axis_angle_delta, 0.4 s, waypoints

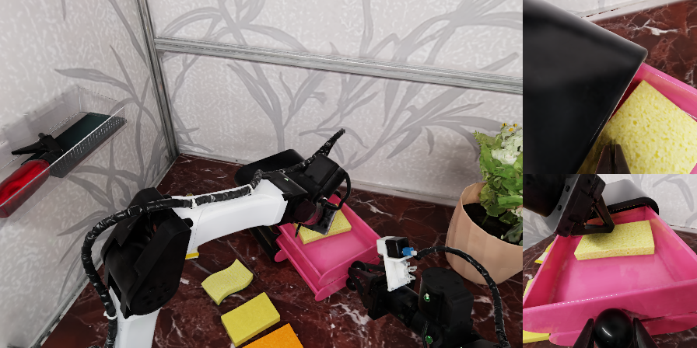R 321 -59 149, 65 69 -31, 67 -72 -20, 30. L 436 53 163, 63 -11 -76, -23 -97 -5, 0. Camera -110 29 760, 72 20 -66, 27 -96 0

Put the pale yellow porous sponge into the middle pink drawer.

right position: 0.0 0.0 0.0; gripper: 0.0
left position: -0.2 -0.2 -1.3; rotation: 0.41 0.58 -0.70 2.2
